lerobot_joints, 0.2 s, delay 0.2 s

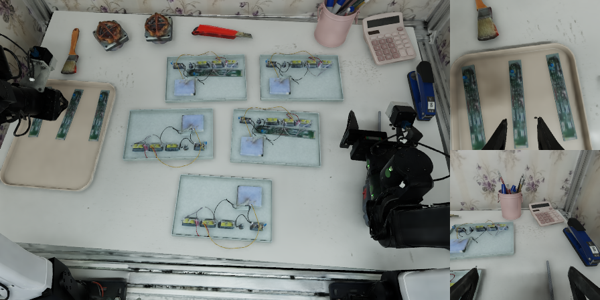R joints 2 90 9 72 10 0, 351 -312 128, 98 -12 -14, -12 -99 2, 95. L joints 18 106 69 -24 15 27, 424 403 80, 52 -9 -85, -20 -98 -2, 30. Camera 5 -5 718, 42 1 -91, 0 -100 -1
{"right_j1.pos": 1.5, "right_j2.pos": 90.0, "right_j3.pos": 9.0, "right_j4.pos": 71.7, "right_j5.pos": 9.9, "right_j6.pos": -0.1, "right_grip.pos": 100, "left_j1.pos": 18.4, "left_j2.pos": 105.7, "left_j3.pos": 68.5, "left_j4.pos": -24.1, "left_j5.pos": 14.9, "left_j6.pos": 27.1, "left_grip.pos": 31}

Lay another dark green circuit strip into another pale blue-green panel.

{"right_j1.pos": 1.5, "right_j2.pos": 90.0, "right_j3.pos": 9.0, "right_j4.pos": 71.7, "right_j5.pos": 9.9, "right_j6.pos": -0.1, "right_grip.pos": 100, "left_j1.pos": 24.0, "left_j2.pos": 110.0, "left_j3.pos": 73.4, "left_j4.pos": -26.2, "left_j5.pos": 13.6, "left_j6.pos": 24.9, "left_grip.pos": 31}
